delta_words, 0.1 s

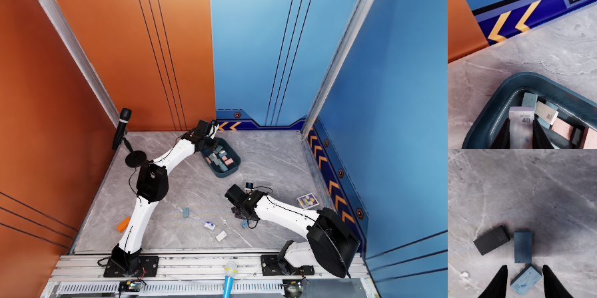R 96 824 327, 5 95 32, 99 -1 -13, 39. L -59 770 701, 32 71 63, 89 0 -46, 23. Camera 874, 0 76 64, 100 1 0

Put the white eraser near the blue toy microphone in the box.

R open 1 L right 4 away 2 tipaway 1 cw 1 close 12
